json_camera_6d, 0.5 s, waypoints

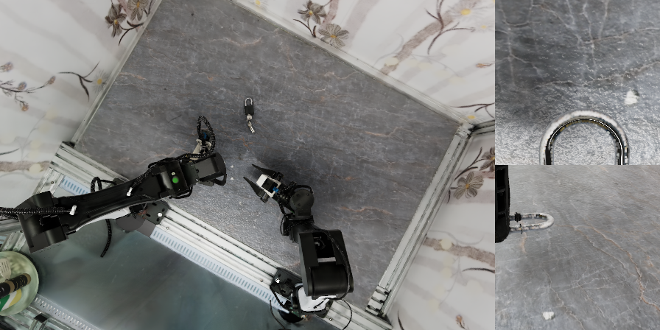R 13 27 859, -82 -55 16, 56 -83 2, 44. L -123 6 848, 18 -13 97, 96 25 -14, 37. Camera 920, 1 -5 -100
{"right": {"position": [0.013, 0.027, 0.859], "rotation": [-0.120, -0.109, -0.987, 0.559, -0.829, 0.024], "gripper": 0.044}, "left": {"position": [-0.123, 0.006, 0.848], "rotation": [0.230, -0.958, -0.174, 0.957, 0.255, -0.141], "gripper": 0.037}}

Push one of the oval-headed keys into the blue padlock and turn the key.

{"right": {"position": [0.004, 0.043, 0.867], "rotation": [-0.119, -0.149, -0.982, 0.484, -0.872, 0.074], "gripper": 0.044}, "left": {"position": [-0.146, -0.007, 0.850], "rotation": [0.227, -0.952, -0.206, 0.973, 0.229, 0.013], "gripper": 0.025}}
